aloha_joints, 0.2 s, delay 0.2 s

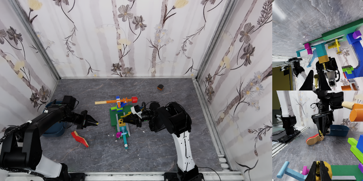R joints 24 126 48 82 -79 4, 292 2 123, -21 98 0, 98 21 0, 5. L joints -1 88 53 -45 49 -85, 274 174 117, 7 -75 -66, 97 -11 24, 8. Camera -128 -65 903, 64 0 -77, 0 -100 0
[-0.025, 1.542, 0.923, -0.779, 0.853, -1.478, 0.09, 0.419, 2.191, 0.833, 1.434, -1.374, 0.065, 0.05]

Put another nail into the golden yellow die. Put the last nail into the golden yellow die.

[-0.025, 1.555, 0.929, -0.768, 0.880, -1.480, 0.00, 0.419, 2.183, 0.832, 1.428, -1.370, 0.065, 0.00]
